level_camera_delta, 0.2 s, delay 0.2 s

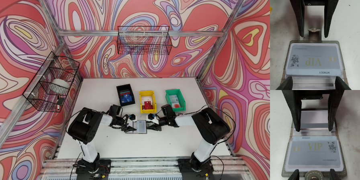R 91 848 379, -85 52 0, 2 3 100, 43. L -2 853 379, 86 51 -1, 0 -1 -100, 56. Camera 878, 0 77 64, 100 0 0

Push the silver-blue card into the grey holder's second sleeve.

R499520498499500499501 L499505500500500501499
